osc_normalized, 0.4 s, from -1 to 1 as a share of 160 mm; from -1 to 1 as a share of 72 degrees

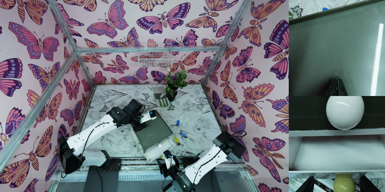R 14 -60 109, 74 42 -52, 47 -88 -4, 67. L 177 36 223, 13 -58 -80, -98 -21 -1, 0. Camera -153 47 902, 64 0 -77, -1 -100 -1

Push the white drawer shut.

[0.149, 0.052, -0.031, 0.014, -0.055, -0.004, -0.47, 0.005, 0.001, 0.000, 0.000, 0.000, 0.000, 1.00]
